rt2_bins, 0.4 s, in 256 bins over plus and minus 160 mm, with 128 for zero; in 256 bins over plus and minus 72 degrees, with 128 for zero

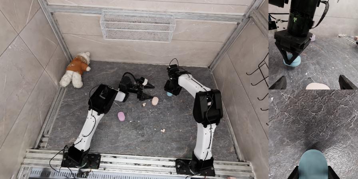R 461 -211 45, 24 -8 -97, -43 -90 -3, 41. L 416 -71 94, -16 -99 3, -99 16 6, 78. Camera -84 40 869, 55 1 -83, 5 -100 3

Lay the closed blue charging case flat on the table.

0 128 128 128 128 128 128 158 128 128 129 128 128 128 38
